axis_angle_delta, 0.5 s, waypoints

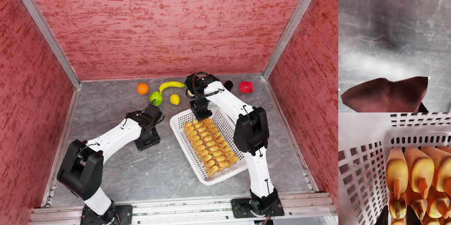R 389 -109 94, 1 -1 -100, -93 -36 0, 19. L 275 129 73, 13 -5 -99, 36 -93 9, 38. Camera -107 44 890, 56 -1 -83, -5 -100 -2

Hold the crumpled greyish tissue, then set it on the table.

right rotation: 0.99 -0.11 -0.10 0.1; gripper: 1.9
left position: -0.9 0.9 -3.9; rotation: 0.32 0.95 0.00 7.6; gripper: 2.0
